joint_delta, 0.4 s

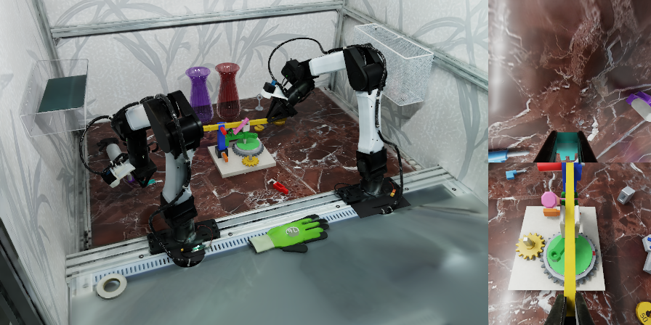R joints 14 106 78 -46 -48 -71, 347 -90 130, -1 76 -65, 100 3 2, 10. L joints 21 76 46 -53 0 -87, 215 388 64, 11 5 -99, 94 31 12, 19. Camera -805 397 861, 76 -26 -60, -32 -95 0

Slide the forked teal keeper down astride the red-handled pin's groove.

R500500500500500500490 L392483568535424566481
